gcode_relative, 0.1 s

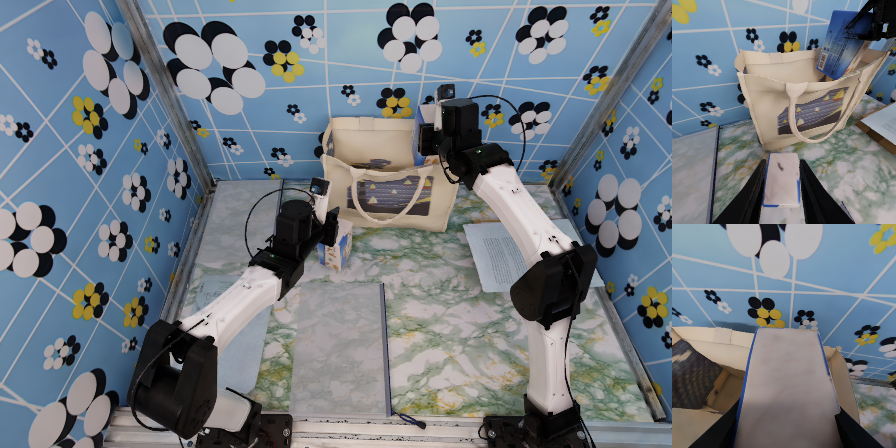R 600 -129 334, 92 7 -38, 8 -100 1, 55. L 424 123 250, 88 -36 -32, -38 -92 -2, 34. Camera -120 77 893, 61 4 -79, 1 -100 -4

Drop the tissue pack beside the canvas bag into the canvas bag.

T1 G91 G1 X0.0 Y0.2 Z-0.3 A0.0 B0.0 C0.0 S44.1
T2 G91 G1 X-0.2 Y-0.6 Z0.1 A0.0 B0.0 C0.0 S32.9
